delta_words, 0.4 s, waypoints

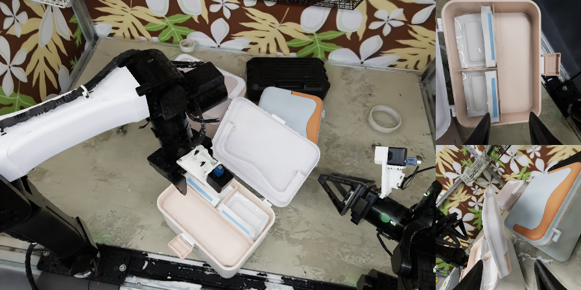R 219 551 265, -68 21 70, 61 69 39, 63. L -51 551 261, 17 95 -26, -69 -8 -72, 45. Camera 755, 0 85 53, 100 0 0

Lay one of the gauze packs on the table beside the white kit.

R left 11 down 9 near 12 tipnear 3 ccw 4 tipleft 3 open 1 L left 1 tipaway 0 open 1
